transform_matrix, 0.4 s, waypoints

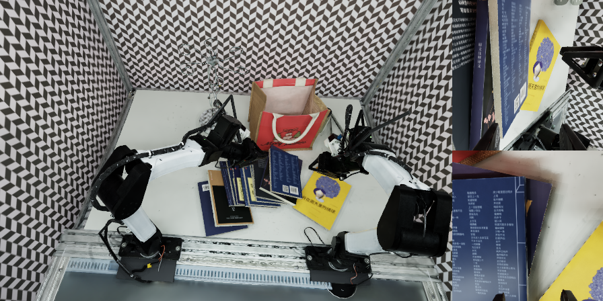R 284 -250 96, 28 46 -84, -2 -88 -48, 34. L 278 -40 156, 17 -80 -58, 4 -58 81, 38. Camera -170 45 867, 55 3 -83, 6 -100 0
right matrix: 0.959 -0.021 0.283 0.284 -0.153 -0.876 0.457 -0.250 0.238 -0.481 -0.843 0.096; gripper: 0.034
left matrix: 0.984 0.037 0.172 0.278 0.162 -0.578 -0.799 -0.040 0.070 0.815 -0.575 0.156; gripper: 0.038

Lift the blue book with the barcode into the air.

right matrix: 0.963 -0.020 0.268 0.282 -0.152 -0.864 0.480 -0.245 0.222 -0.503 -0.835 0.098
left matrix: 0.988 0.050 0.146 0.275 0.148 -0.576 -0.804 -0.044 0.044 0.816 -0.577 0.159; gripper: 0.037
